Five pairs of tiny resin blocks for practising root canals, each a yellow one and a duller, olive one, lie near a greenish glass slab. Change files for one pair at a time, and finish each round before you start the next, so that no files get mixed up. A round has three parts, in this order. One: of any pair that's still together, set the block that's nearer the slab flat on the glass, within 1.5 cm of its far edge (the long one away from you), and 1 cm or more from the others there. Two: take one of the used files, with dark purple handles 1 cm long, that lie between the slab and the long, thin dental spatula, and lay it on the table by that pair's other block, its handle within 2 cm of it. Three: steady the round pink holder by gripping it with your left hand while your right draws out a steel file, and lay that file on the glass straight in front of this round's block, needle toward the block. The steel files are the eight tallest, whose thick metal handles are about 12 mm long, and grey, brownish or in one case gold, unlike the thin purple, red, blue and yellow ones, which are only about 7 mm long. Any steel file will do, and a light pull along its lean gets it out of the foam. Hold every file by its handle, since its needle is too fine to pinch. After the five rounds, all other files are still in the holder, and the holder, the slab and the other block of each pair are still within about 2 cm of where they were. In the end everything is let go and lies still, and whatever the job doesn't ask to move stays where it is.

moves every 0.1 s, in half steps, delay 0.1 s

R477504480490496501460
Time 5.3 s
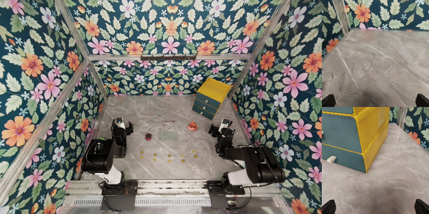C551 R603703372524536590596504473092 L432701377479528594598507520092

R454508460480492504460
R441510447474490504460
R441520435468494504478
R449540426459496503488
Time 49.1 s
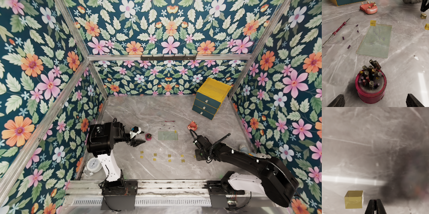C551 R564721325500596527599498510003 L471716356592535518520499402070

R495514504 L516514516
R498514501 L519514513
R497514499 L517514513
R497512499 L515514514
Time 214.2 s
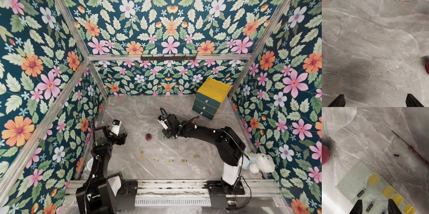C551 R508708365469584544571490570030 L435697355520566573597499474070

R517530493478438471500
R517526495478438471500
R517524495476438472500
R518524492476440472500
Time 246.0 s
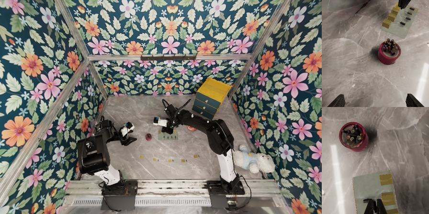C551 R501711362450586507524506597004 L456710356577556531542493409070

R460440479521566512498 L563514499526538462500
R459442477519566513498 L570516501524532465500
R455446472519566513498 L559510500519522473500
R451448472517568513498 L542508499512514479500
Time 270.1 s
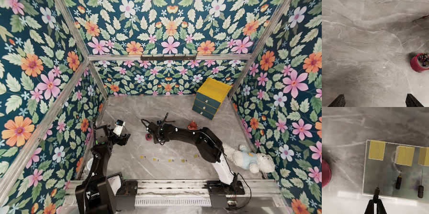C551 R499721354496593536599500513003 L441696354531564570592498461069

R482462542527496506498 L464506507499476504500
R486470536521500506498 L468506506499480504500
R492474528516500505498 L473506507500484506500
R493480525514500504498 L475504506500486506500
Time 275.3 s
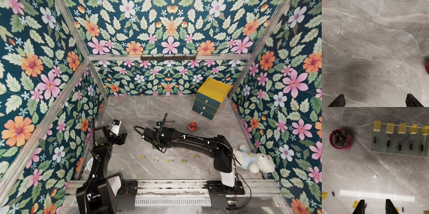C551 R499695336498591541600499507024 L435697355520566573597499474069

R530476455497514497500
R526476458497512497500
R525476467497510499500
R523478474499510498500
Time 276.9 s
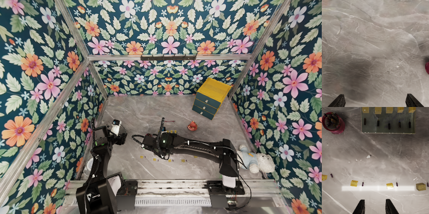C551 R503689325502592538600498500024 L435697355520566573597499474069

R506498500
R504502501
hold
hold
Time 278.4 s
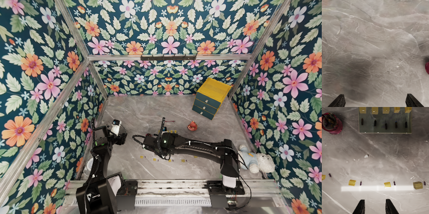C551 R505689325503592539600498499024 L435697355520566573597499474069

done
